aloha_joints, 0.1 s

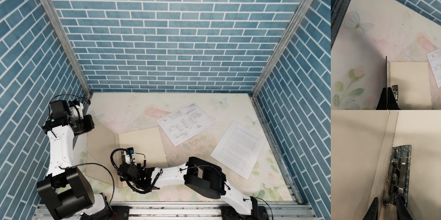R joints 76 135 89 6 25 49, 216 253 21, 58 56 -58, 40 -83 -40, 24. L joints 26 81 72 -49 24 0, 342 392 204, 61 -15 -78, 21 -92 34, 3. Camera -130 55 896, 63 -1 -78, 0 -100 1
[0.454, 1.407, 1.250, -0.864, 0.417, -0.002, 0.03, 1.321, 2.359, 1.553, 0.108, 0.440, 0.854, 0.26]

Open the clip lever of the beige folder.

[0.452, 1.402, 1.250, -0.856, 0.408, -0.015, 0.00, 1.321, 2.364, 1.557, 0.095, 0.444, 0.856, 0.26]
